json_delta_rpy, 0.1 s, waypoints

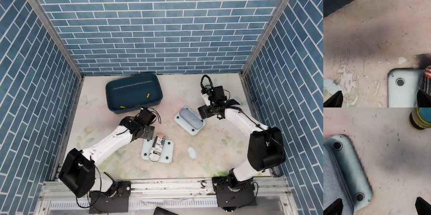R 384 -230 105, 47 6 -88, 34 -94 11, 87. L 271 149 111, 41 2 -91, -22 -97 -12, 88. Camera -112 43 980, 51 -1 -86, -4 -100 -1

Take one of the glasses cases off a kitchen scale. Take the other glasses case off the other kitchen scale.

{"right": {"position": {"x": -9.1, "y": 36.7, "z": 5.6}, "rotation": {"roll": -3.5, "pitch": 13.7, "yaw": 8.5}}, "left": {"position": {"x": -40.1, "y": -46.0, "z": 7.4}, "rotation": {"roll": 0.0, "pitch": 15.5, "yaw": -2.3}, "grip": 0.95}}
